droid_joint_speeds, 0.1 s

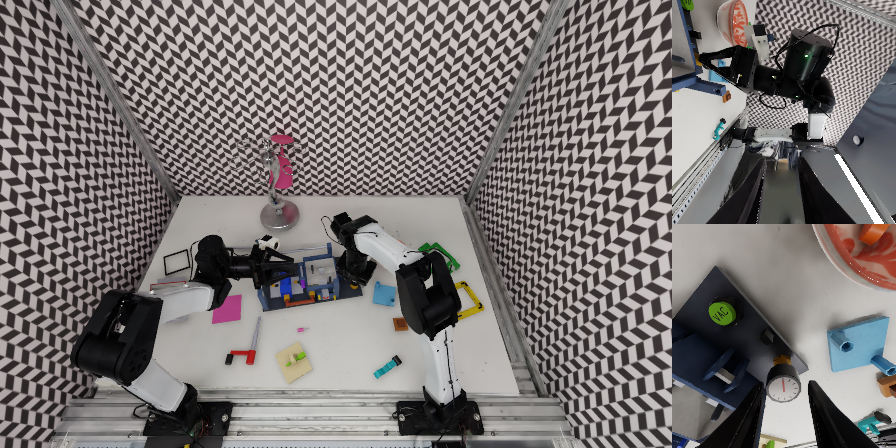R joints 29 119 95 -66 0 57, 347 -113 54, -1 0 -100, -48 -88 1, 47. L joints -14 94 41 54 76 -105, 299 61 213, 0 -100 0, 26 0 96, 32. Camera -107 -60 880, 63 0 -77, 0 -100 -1

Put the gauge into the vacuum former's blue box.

[0.00, 0.01, 0.01, -0.01, 0.01, -1.74, 0.47, 0.00, 0.00, 0.00, 0.00, 0.00, 0.00, 0.64]
